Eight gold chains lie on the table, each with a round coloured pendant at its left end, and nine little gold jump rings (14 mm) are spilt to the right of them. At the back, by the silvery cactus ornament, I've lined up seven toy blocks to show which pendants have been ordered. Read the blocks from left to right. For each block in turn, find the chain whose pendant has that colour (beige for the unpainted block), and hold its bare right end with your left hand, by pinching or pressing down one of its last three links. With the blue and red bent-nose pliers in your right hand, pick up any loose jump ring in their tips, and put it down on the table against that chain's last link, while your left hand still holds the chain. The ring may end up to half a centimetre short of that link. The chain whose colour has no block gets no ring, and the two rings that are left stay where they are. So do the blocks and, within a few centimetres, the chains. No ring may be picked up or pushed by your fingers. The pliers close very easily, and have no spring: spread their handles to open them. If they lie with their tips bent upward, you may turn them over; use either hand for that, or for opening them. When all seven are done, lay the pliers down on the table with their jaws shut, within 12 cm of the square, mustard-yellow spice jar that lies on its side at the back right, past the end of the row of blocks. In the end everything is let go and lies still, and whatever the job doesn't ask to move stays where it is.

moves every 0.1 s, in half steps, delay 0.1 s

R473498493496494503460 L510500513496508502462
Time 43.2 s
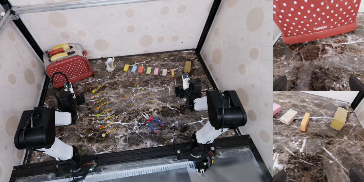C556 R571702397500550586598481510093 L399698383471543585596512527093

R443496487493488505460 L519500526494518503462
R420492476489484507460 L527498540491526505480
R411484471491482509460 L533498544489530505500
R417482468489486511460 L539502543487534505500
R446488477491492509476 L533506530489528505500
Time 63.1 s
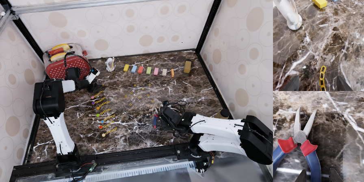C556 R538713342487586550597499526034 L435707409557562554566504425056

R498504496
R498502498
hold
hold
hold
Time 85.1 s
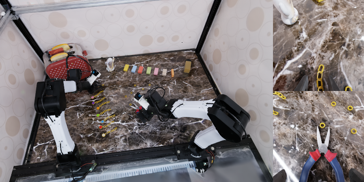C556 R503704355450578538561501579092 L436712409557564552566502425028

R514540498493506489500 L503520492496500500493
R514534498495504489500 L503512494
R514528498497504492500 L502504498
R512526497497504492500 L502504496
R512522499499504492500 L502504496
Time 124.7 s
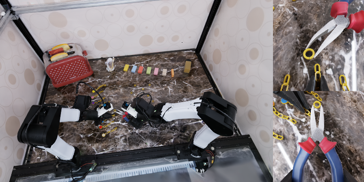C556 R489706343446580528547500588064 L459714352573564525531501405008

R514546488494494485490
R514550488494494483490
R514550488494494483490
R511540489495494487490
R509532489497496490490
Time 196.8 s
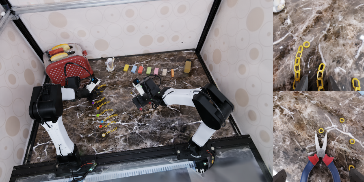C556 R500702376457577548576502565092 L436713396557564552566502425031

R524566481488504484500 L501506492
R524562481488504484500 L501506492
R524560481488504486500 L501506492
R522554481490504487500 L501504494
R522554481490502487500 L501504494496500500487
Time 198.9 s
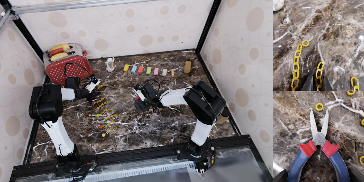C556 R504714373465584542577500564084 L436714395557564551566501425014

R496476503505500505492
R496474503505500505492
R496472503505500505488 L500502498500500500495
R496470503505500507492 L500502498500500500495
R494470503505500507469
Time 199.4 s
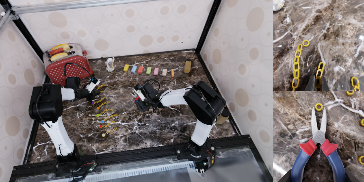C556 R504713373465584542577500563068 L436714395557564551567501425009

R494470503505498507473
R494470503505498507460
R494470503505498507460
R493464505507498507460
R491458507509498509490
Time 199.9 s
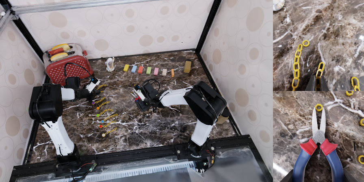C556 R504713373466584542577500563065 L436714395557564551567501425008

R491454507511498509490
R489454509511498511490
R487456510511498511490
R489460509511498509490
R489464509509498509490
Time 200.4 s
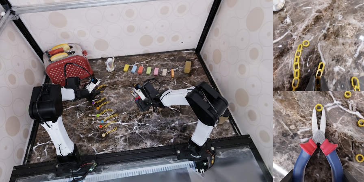C556 R504712372465584542577500563065 L436714395557564552567501425008

R489464509509498509490
R489464509509498509490
R489468509509498509490
R491478507507498507490
R493490505
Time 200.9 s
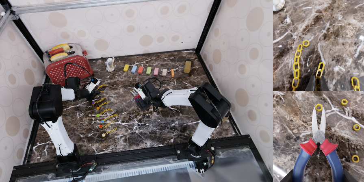C556 R504708373463581545577500563065 L436714395557564552567501425008

R494496503
R496498502
R496498503
hold
hold
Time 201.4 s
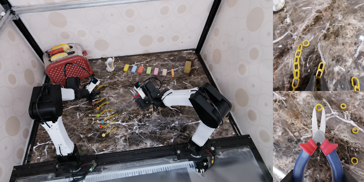C556 R503707374462580546577500563065 L436714395557564552567501425008

hold
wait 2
R474492511500494500490 L500498500
R449484520500486500490
R422478531500478498490
R408482531500472498490
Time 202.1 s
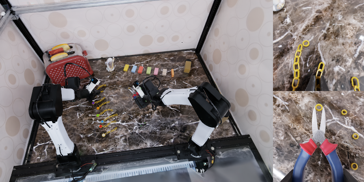C556 R500705376460579546575500566065 L436714395557564552567501425008

R407490523498470496490
R435504508495474493490
R435518504493474491490
R429526504491472489490
R417530506491470489490
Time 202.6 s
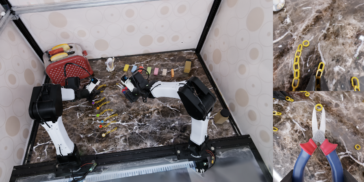C556 R484701383453578542565498576065 L436714395557564552567501425008

R428528499493472491490
R442528495493474491490
R453532492491478491490
R457534493491480491490
R461532491491482493490
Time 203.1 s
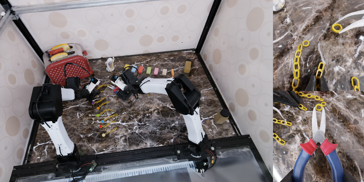C556 R471704386450579534553497585065 L436714395557564552567501425008

R471528486491486493490
R482530486491490493490
R488532486491494493490
R489536489491496493490
R489538489491496493490
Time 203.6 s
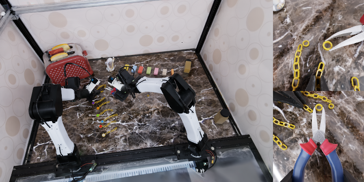C556 R468707386450581530548497587065 L436714395557564552567501425008

R489536489491496493490
R489534489491496493490
R489526491491496495490
R491522489492496497490
R493518489492496497490
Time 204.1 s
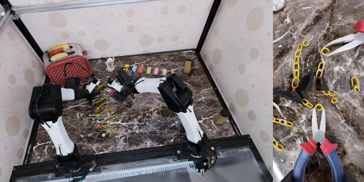C556 R467710386451583529548498588065 L436714395557564552567501425008

R493518489492496497490
R493518489492498497490
R493518489492498497490
R495516489494498497490
R497512490
R499504494
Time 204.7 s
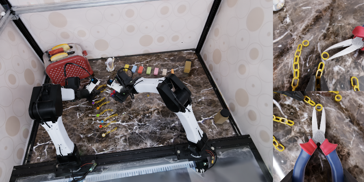C556 R466712385452584526547499588065 L436714395557564552567501425008

hold
hold
hold
hold
hold
R500502502500500500514
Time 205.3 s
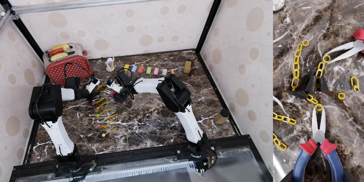C556 R466712385452584525546500589065 L436714395557564552567501425008

R500500502500500500513
R500502502500500500511
R504506498
R507512495
R509512495
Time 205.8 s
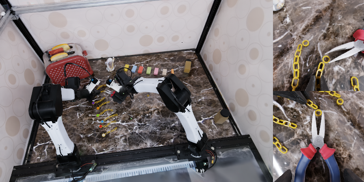C556 R465711386451583526546500589077 L436714395557564552567501425008

R502464500503500504500
R498418504511500511500
R497414506513500512490
R495414505513500512490
R498432504509500509460
R500454500505502505460
R504486498502500500460
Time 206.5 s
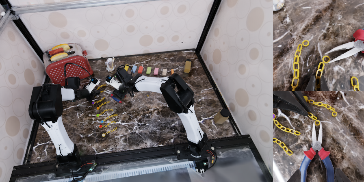C556 R464704386447580529546498589040 L436714395557564552567501425008

R504504497498500498479
R506516497497500496490
R507528495497500494500
R509536495495500491500
R509540495495500491500
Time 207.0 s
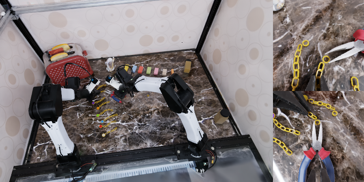C556 R464705386448580529546499589009 L436714395557564552567501425008

R509536495495500493500
R509528495495500493500
R507522495497500496500
R507522495497500494500
R509526495497500494500
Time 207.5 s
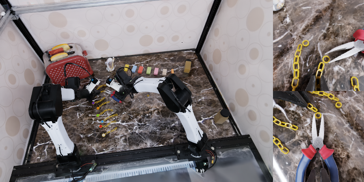C556 R465710386450582527546499589009 L436714395557564552567501425008

R509526495497500494500
R507522495497500496500
R506516497
R506512497
R506510497
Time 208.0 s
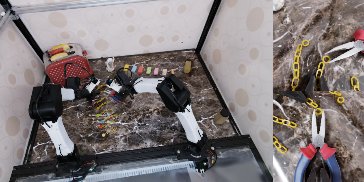C556 R465712385451583526546500589009 L436714395557564552567501425008

R506512497
R506510497
R506510497
R506510497
R504510497
R504508497
R504506498
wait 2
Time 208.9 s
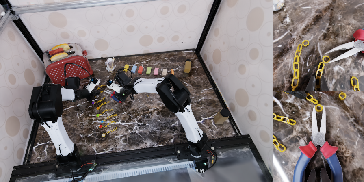C556 R466713385452584525546500589009 L436714395557564552567501425008

hold
hold
R500498500500500498515
R500498500500500498515
R500498500500502498509
hold
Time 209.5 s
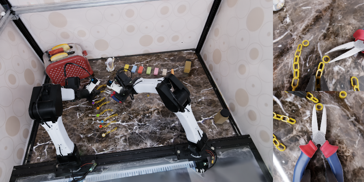C556 R466713385452584525546500589023 L436714395557564552567501425008

hold
R500498502
R498496504502500500508
R498494504502500502508
R496494502502500502510
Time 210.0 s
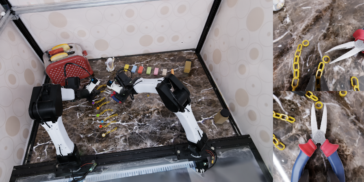C556 R466714385453585525546500589029 L436714395557564552567501425008

R496494503502500502506
R496488503
R496482503503500504500
R491448507507500509493
R489416511512498514493
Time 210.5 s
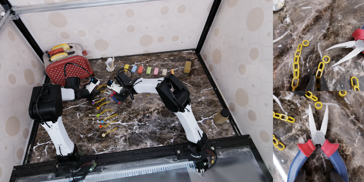C556 R466714385453585525546500589036 L436714395557564551567501425008

R492404519514494516500
R495392526516490516500
R502404532515484512512
R510426533511480507512
R520460531506478501506
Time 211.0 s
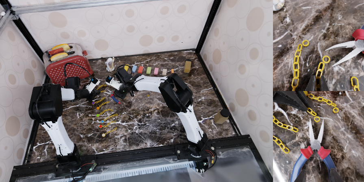C556 R465705388449582527543497590039 L436714395557564551567501425008

R521488523500478498500
R515512510497480496500
R508534499493484493500
R507548489491488493500
R507544489491492495500
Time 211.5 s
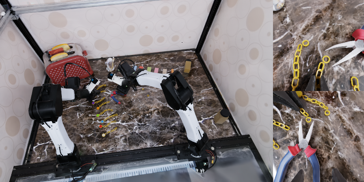C556 R468705392449583524536495593042 L436714395557564551567501425008

R505522493494494497500
R505516495494494499500
R505516495494494499500
R504520497494494499500
R504522497494496499500
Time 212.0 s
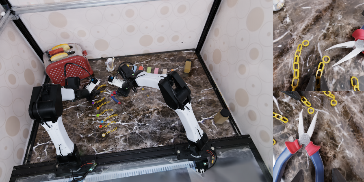C556 R469710391451585520534497594042 L436714395557564551567501425008

R504514498496496500500
R504512500
R504510500496496500500
R504508500
R504506500
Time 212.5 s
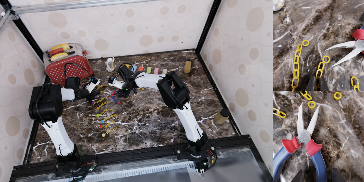C556 R469713391452586519533498594042 L436714395557564551567501425008

hold
hold
hold
hold
hold
hold
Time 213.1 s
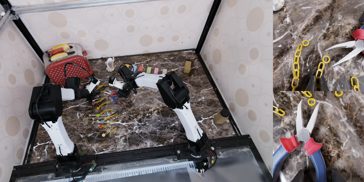C556 R470714391452586518533499595042 L436714395557564551567501425008

hold
hold
hold
hold
hold
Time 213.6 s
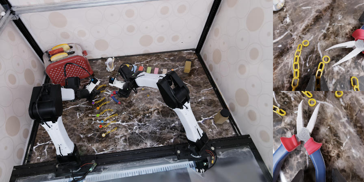C556 R470713391452586517532500595042 L436714395557564551567501425008

R500500500500500500484
R500500500500500500484
R500500500500500500492
hold
hold
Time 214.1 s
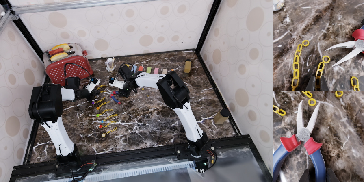C556 R470714391452586517532500595026 L436714395557564551567501425008

hold
R500500500500500500486
R500500500500500500486
R500500500500500500492
hold
hold
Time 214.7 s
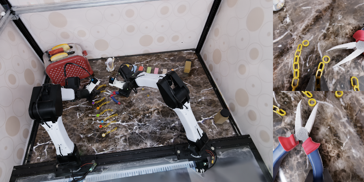C556 R470714391452586517532500595014 L436714395557564551567501425008

hold
R500500500500500500487
R498498500500500500487
R498486502502500502487
R496472503503500504490
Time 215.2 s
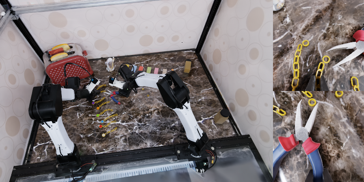C556 R470713391452586517532500595013 L436714395557564551567501425008

R496460503507500507490
R493450505509500509490
R493450505507500509490
R493450505507500509490
R493450505507500509490
R493450505507500509490
R493450505507500509490
R493452507509500509490
R491456507509500509490
R493472505505500507490
